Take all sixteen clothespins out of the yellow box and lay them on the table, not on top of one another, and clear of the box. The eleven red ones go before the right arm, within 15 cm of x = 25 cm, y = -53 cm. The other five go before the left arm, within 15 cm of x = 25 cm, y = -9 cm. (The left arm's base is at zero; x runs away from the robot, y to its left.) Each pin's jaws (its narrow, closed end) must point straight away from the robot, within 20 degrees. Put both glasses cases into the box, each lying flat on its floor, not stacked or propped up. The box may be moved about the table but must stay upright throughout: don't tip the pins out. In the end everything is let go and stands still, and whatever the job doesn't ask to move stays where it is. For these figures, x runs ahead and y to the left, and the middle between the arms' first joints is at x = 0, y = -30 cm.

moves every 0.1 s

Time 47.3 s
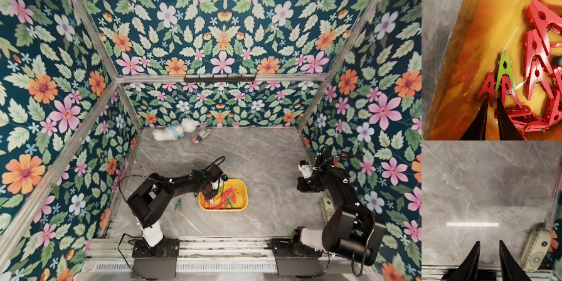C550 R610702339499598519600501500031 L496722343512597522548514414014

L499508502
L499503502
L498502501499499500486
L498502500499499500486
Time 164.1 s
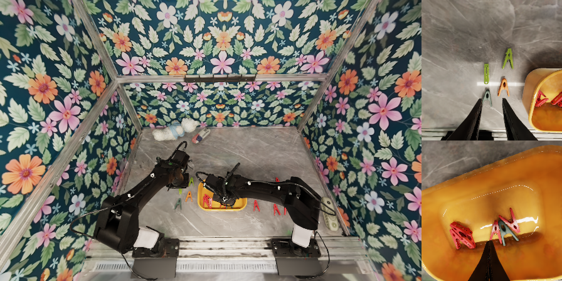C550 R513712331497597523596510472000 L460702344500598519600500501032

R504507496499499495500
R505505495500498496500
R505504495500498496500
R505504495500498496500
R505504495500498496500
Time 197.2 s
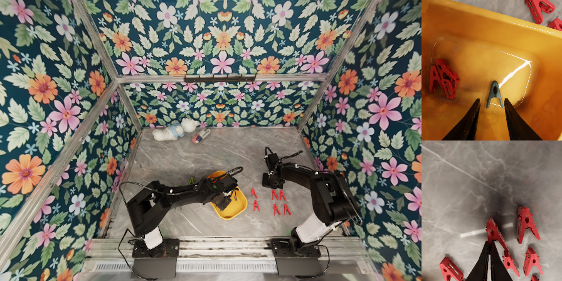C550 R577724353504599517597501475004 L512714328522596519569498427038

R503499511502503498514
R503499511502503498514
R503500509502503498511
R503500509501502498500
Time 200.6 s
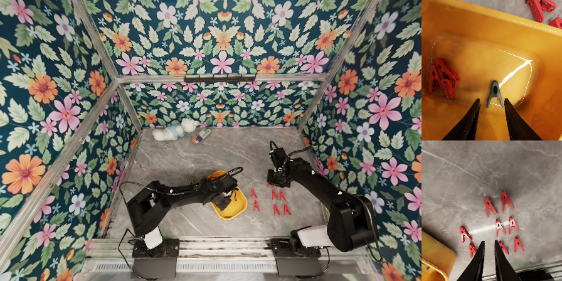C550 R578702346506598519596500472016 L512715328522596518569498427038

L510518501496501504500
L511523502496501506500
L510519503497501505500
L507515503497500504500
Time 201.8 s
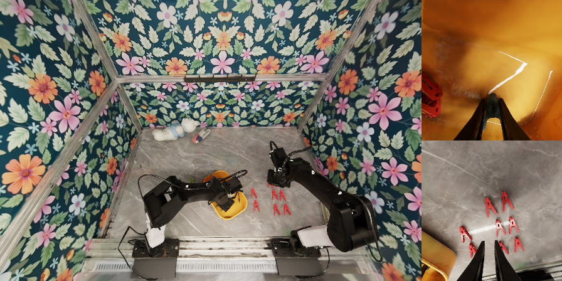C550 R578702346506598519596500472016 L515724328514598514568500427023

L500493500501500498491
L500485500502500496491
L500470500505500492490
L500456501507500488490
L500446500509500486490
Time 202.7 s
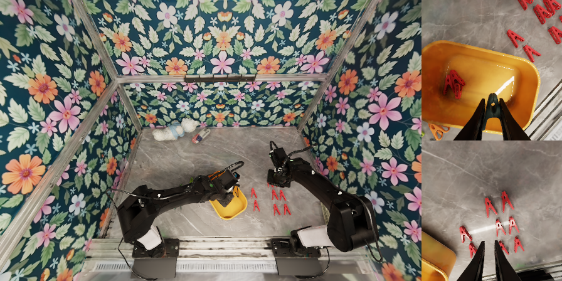C550 R578702346506598519596500472016 L517702329534591525568495426023

L495495497
L495498497
L495499497
L496498498
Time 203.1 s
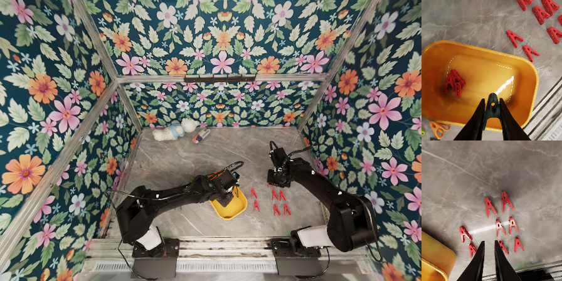C550 R578702346506598519596500472016 L517701329534591525567495426023

L496498498
L497497499
L499497500
L500498501
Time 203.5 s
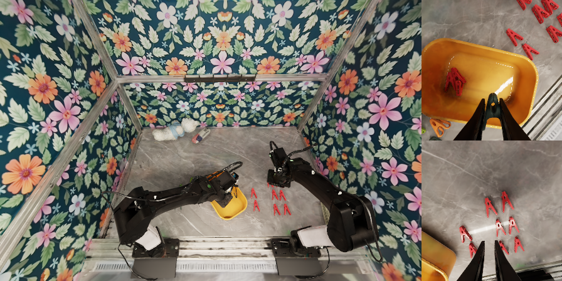C550 R578702346506598519596500472016 L516701328534591525567495426023

hold
hold
hold
hold
hold
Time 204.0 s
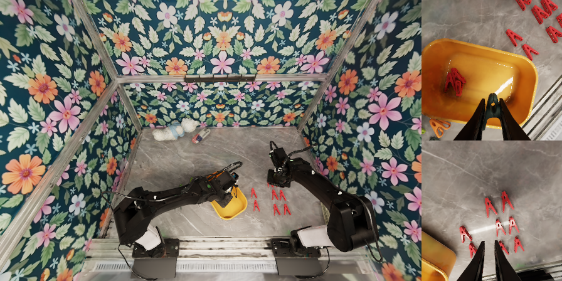C550 R578702346506598519596500472016 L516701328534590525567495426023

hold
hold
hold
R491500500500500500484 L494494499500498500490
R483500501499500501484 L488489499500495500490
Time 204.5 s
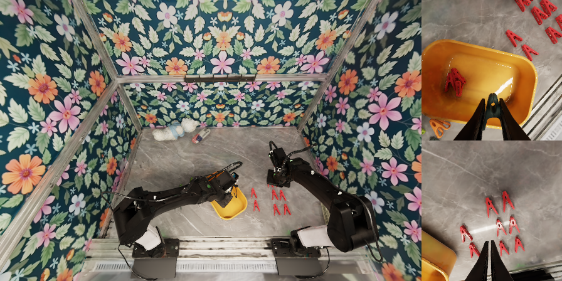C550 R576702346505598519596500473002 L516700328535590526567495426023

R470500503499502502500 L474490498499489500490
R463501505498504503500 L462495497497483500490
R467503504497505502500 L460502498496482502490
R466504502496506502500 L459506500496481503490
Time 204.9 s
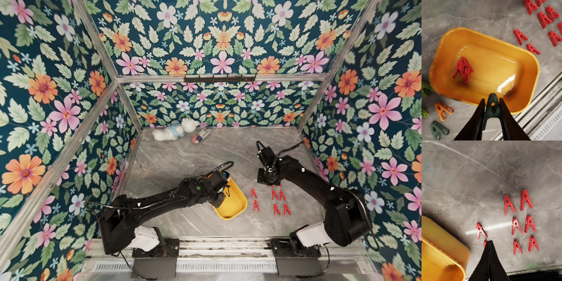C550 R565702348502598520597503474000 L507697327534590528576491435023

R465503502496507502500 L460507501497480502490
R461504502496506502500 L457508500497480502490
R460504502496507502500 L456507500497479502490
R460505501496507502500 L458506500497479501490
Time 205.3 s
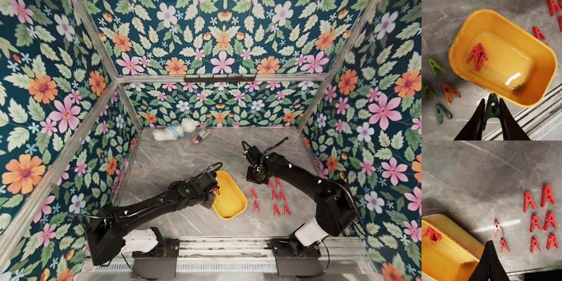C550 R551701350500598519596505472000 L495698326530590532586489450023

R461505501496507503500 L458507500497479502490
R460505500495507503500 L458514499496479502490
R460505500495507502500 L459519499496478502490
R465506500495506502500 L465521499496481502490
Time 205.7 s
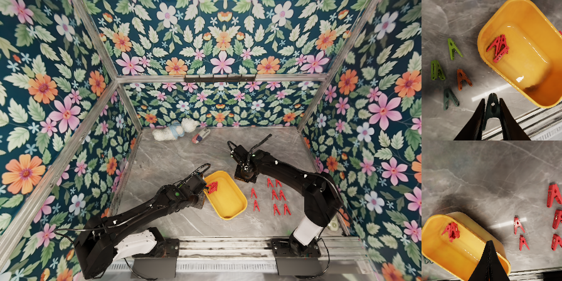C550 R538701351497598518595508469000 L484701326525591534593487467023

R466507499495505502500 L467524499497480501490
R466507499494505501500 L467525501498479500490
R471507499495505501500 L472521502499482500490
R468508498495505501500 L478523504497484503490
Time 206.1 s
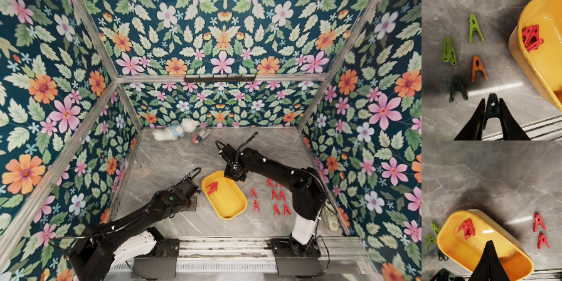C550 R526701353494598517594512467000 L473710324518593533598487485023

R467509497494505501500 L484525505495487506490
R462508499495505501500 L488528504492490509490
R461509499495504501500 L490528502490494511490
R466510498494504500500 L494522502491496510490
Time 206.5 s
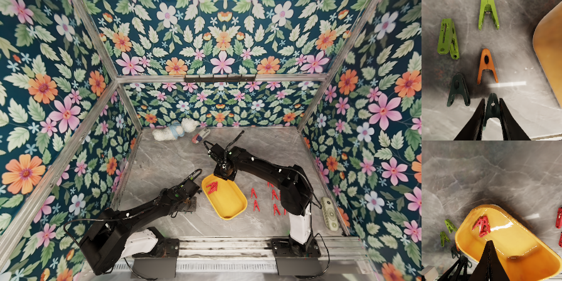C550 R511700354490598517592515465000 L470720324507597524600494495022

R468512498494504499500 L496517504492497509490
R478526497492504496500 L499506507497497506490
R486541495490504493500 L500500508500497503490
R497547493489503491500 L499497507501498502516
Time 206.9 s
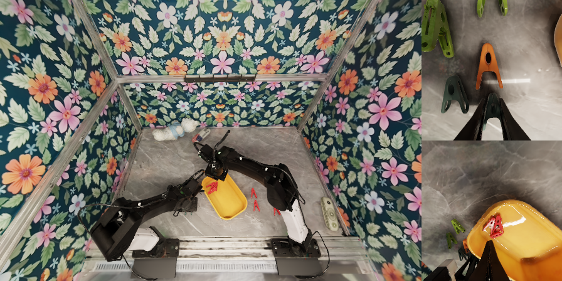C550 R502706355491599513592513462000 L470723324503598519600498496024

R503544494490502491500 L498498506501498502516
R504528494493502493500 L498497505501498503511
R503515496496501496500 L498497505501498503500
R502508497497501497500 L497493504502498501500
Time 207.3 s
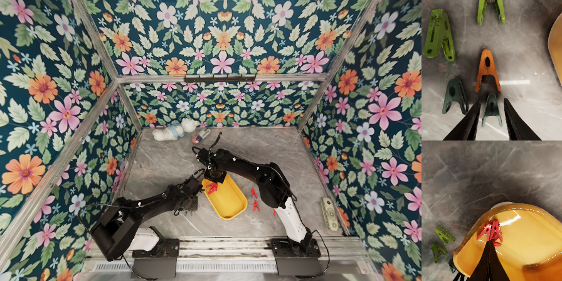C550 R502713354496600508592507461000 L470722325503598521600498497037

R503508496497501497500 L497491501504499498500
R503509496497501497500 L497485499506499496500
R504510495497501497500 L497481499508500494500
R503510496497501497500 L493480497505500497500
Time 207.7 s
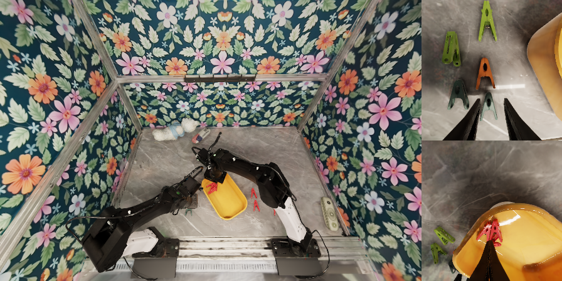C550 R503713354497600508592506460000 L471717327508595529600492497037

R503508497497500498500 L490481496
R502504498 L488482498496500503500
L491480501494501505500
L494485500495502504500
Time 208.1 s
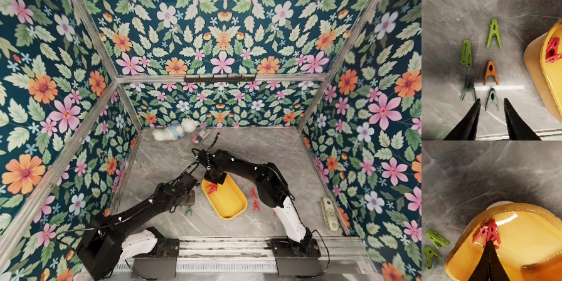C550 R503715353499600505591503460000 L469710329508595530600492500037

L495490496494503505500
L493494493493503505500
L494492496493503505500
L495491498494503504500
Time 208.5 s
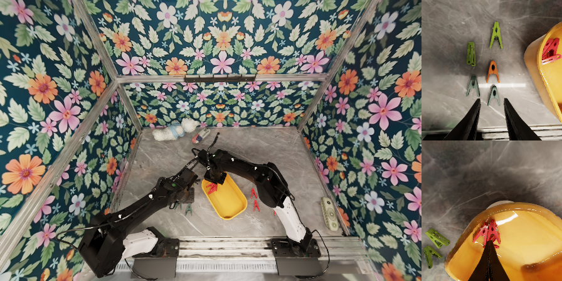C550 R503715353499600505591503460000 L468706329504596526600496500037

L496493497495503503500
L496494496495503503500
L496494496494502503500
L497494497495502503500
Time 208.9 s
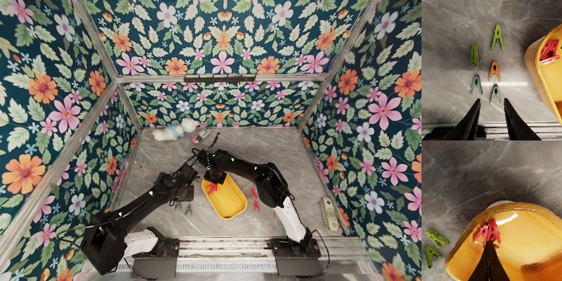C550 R503715353499600505591503460000 L467703330502597524600498500037

L498496497496502502500
L498499495497503501500
L498501495497502501500
L499501496498502500500
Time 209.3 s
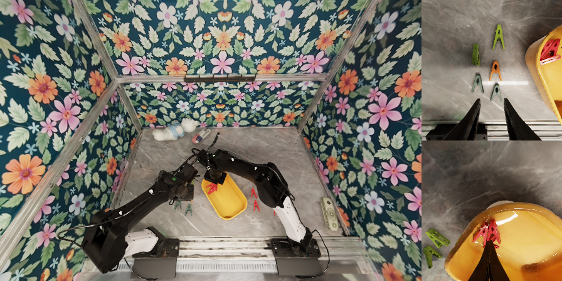C550 R503715353499600505591503460000 L466702330500598522600500500037

L500500496498502500500
L500500497
L500500497
hold
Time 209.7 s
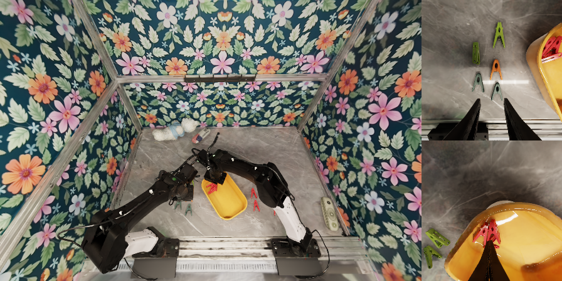C550 R503715353499600505592503460000 L466702329500598521600500498037

hold
hold
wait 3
R501504500
R503509500500500499500
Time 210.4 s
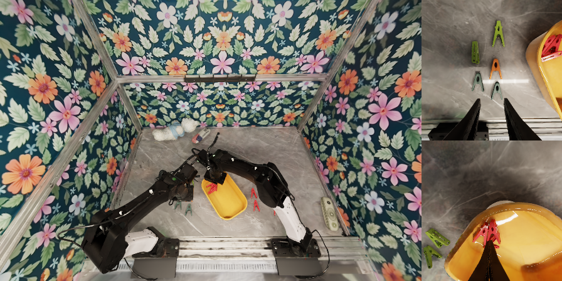C550 R503715353499600505592503460000 L466702329501598520600500498037

R503515499499500498500
R504521499498500497500
R504524498497500496500
R505527497497500495500
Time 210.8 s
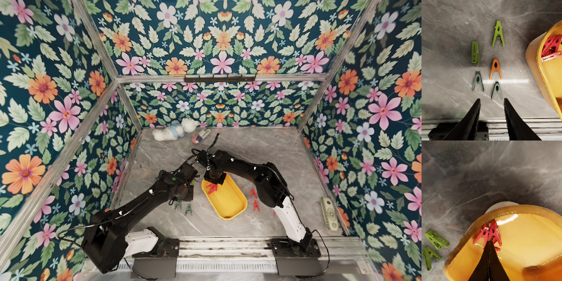C550 R503717353499600505592503460000 L466702329501598520600500498037

R505524497497500496500
R504517498498500497500
R508513497
R512513495
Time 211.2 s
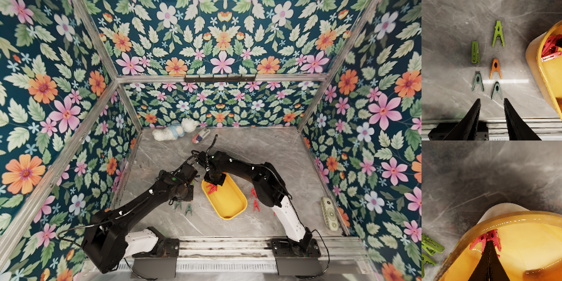C550 R504720353501600503592501460000 L466702329501598520600500498037

R516512493
R516507494
R517505494
R515505495
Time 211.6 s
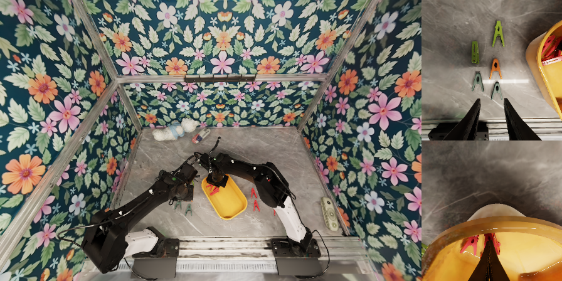C550 R507721351501600503592501461000 L466702329501598520600500498037

R514505495
R514505495
R515505494
R514504494
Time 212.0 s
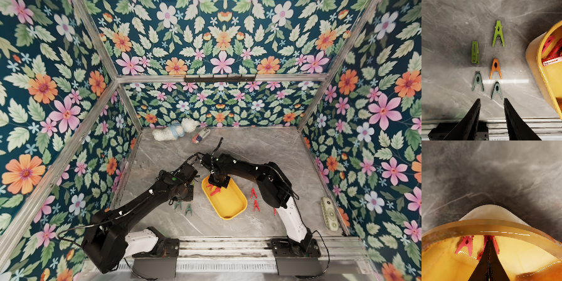C550 R509721351501600503592501461000 L466702329501598520600500498037

R511504495
R509505496
R508504496
R508504496
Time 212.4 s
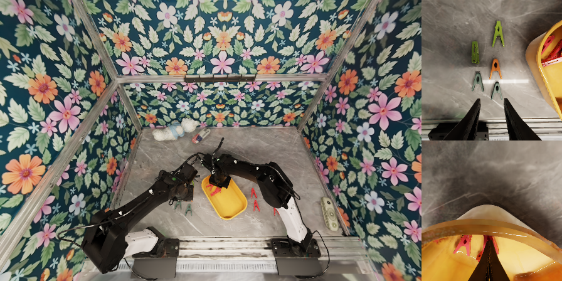C550 R509721350500600504592501461000 L466702329501598520600500498037

R508504496
R507504496
R506504497
R505504497
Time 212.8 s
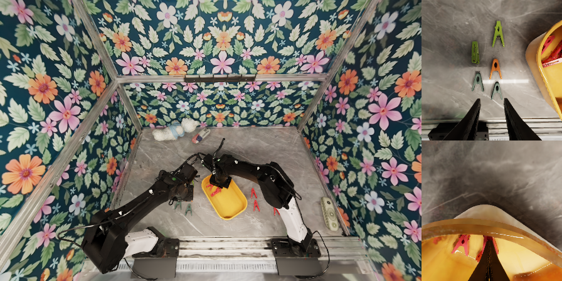C550 R510721350500600504592501460000 L466702329501598520600500498037

R504504498
R504504498
R504504498
R501497499500500499500
R498491500501500500500
R495483504507499500500
R493476508514497499500
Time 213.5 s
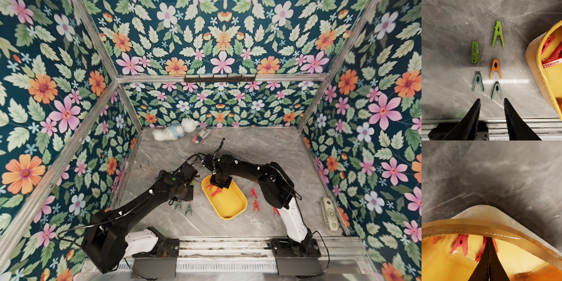C550 R511721350501600503592500460000 L466702329501598520600500498037

R492476511518496499532
R489475513520495500532
R485478513517496503520
R484481513513498505500
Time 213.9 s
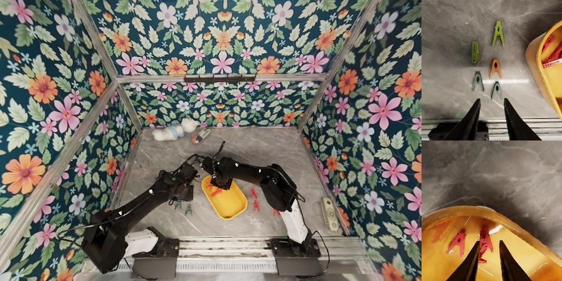C550 R513719351508599515593498464032 L466702329501598520600500498037

R485483512510499506500
R484483511509499506500
R484482509508499506500
R483482509507499507500
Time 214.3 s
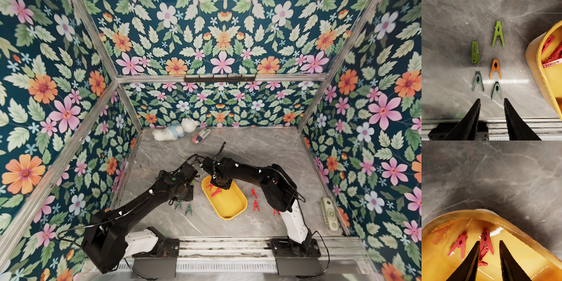C550 R513718352508598518593499464032 L466702329501598520600500498037

R485484507506499506500
R488488506505499505500
R492493505503500503500
R495496503
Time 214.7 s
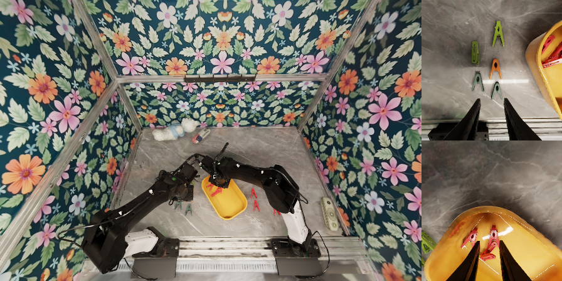C550 R509715353503597523594505465032 L466702329501598520600500498037

R498498502
hold
R501502499
R501502499
R501502499
R501502499
R501502499
R501502499
R501502499
R501502499
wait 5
R504507498499500499500
R507513496498500498500
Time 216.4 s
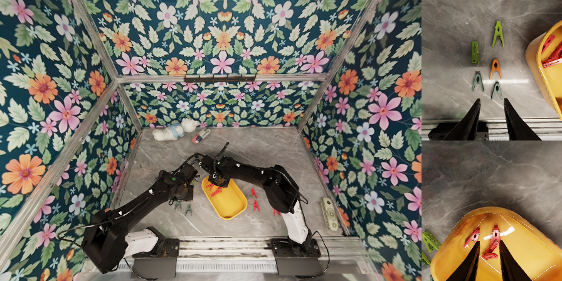C550 R509715353503597523594506465032 L466702329501598520600500498037

R508522496497499496500
R508528497496499495500
R505528499496500495500
R505529499496500495500
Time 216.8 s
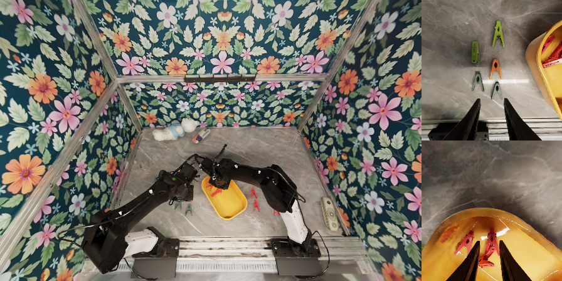C550 R511720352506598520594502465032 L466702329501598520600500498037

R504522499497500496500
R502513501
R502508501
R502508501
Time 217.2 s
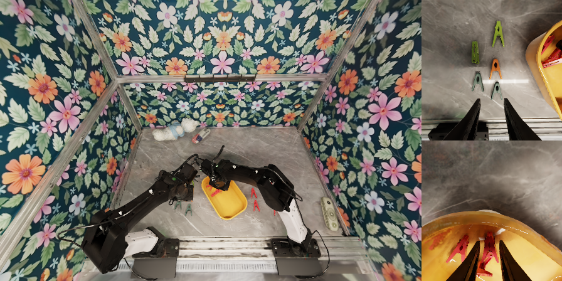C550 R511722352508598519594500465032 L466702329501598520600500498037

R502508501499500499478
R502508501499500499478
R502508501499500499489
R502507501499500499492
